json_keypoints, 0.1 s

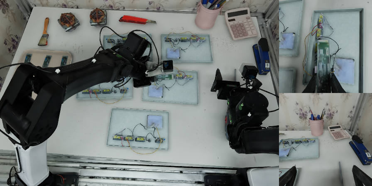R 351 -312 128, 98 -12 -14, -12 -99 2, 95. L 374 -50 69, 22 -58 -79, -97 -4 -24, 23. Camera 5 -5 718, 42 1 -91, 0 -100 -1
{"right": {"points": [233.5, -297.9, 144.8, 358.2, -254.9, 126.5, 344.7, -369.5, 128.7]}, "left": {"points": [347.6, 19.2, 163.3, 352.9, -50.9, 63.7, 394.3, -49.4, 74.1]}}

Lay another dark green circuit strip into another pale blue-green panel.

{"right": {"points": [233.5, -297.9, 144.9, 358.2, -254.9, 126.6, 344.7, -369.4, 128.9]}, "left": {"points": [354.6, -19.6, 167.5, 357.3, -94.1, 71.8, 391.5, -96.9, 81.5]}}
